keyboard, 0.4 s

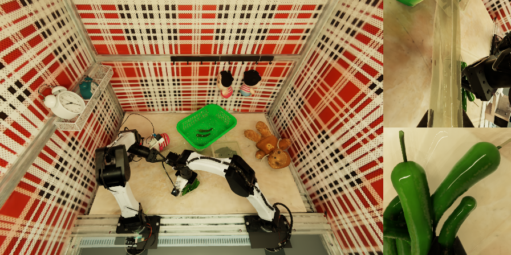R -21 860 320, 2 100 -4, -86 4 51, 13. L -151 762 409, 85 52 -8, 36 -68 -63, 26. Camera 880, 0 77 64, 100 -1 0

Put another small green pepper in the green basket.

R> d4 r57 w2 k3 e11 j4 x1 L> x1
